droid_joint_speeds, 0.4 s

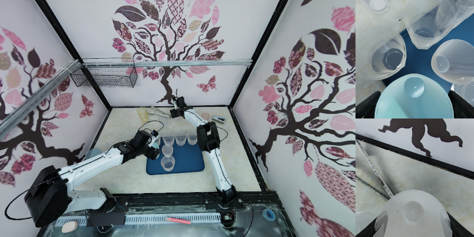R joints 22 145 126 -27 -1 0, 609 -61 79, 64 26 -72, 37 -93 -1, 75. L joints -40 81 48 -23 0 -2, 278 90 108, 45 -33 -83, -59 -81 1, 88. Camera -61 -59 800, 64 -1 -77, -2 -100 0

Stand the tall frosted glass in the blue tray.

[-0.01, -0.10, 0.00, -0.09, -0.01, 0.01, 0.43, -0.01, -0.12, 0.03, -0.15, -0.01, -0.01, 0.03]
